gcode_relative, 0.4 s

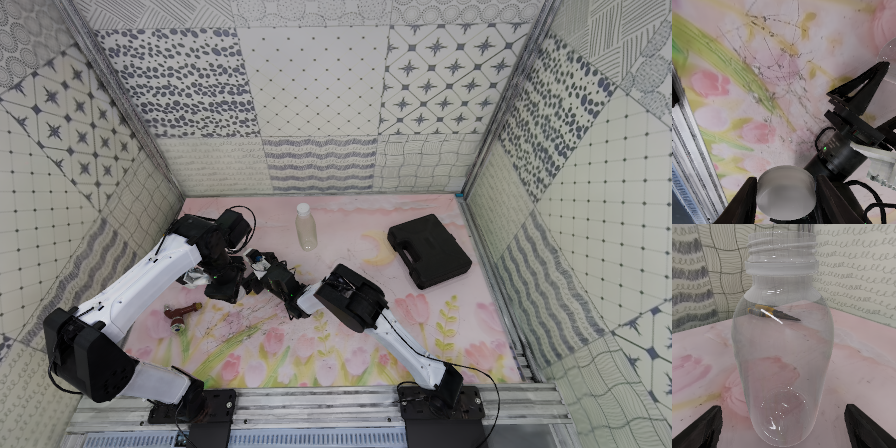R 383 227 60, 61 78 -12, 79 -62 0, 85. L 225 203 185, 0 -1 -100, 100 -5 0, 40. Camera -129 -58 879, 63 0 -77, -1 -100 -1

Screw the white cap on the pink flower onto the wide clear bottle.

T1 G91 G1 X11.6 Y15.2 Z-3.4 A0.6 B-0.6 C-0.1 S85.6
T2 G91 G1 X0.0 Y0.0 Z0.0 A0.0 B0.0 C0.0 S34.5
